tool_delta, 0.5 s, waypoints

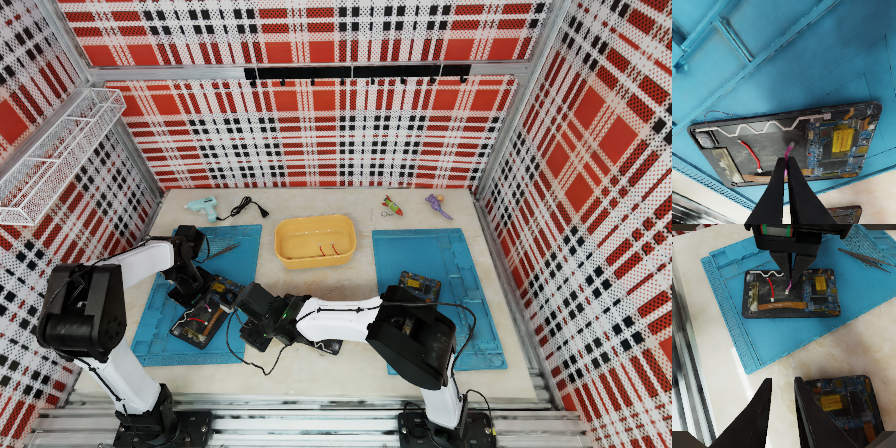R -220 791 343, -56 78 27, 43 -1 90, 23. L -376 836 435, 0 100 -1, 54 0 84, 2. Camera 873, -1 76 65, 100 2 0

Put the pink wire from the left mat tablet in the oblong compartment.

R500500500500500500499 L511500471499502500498
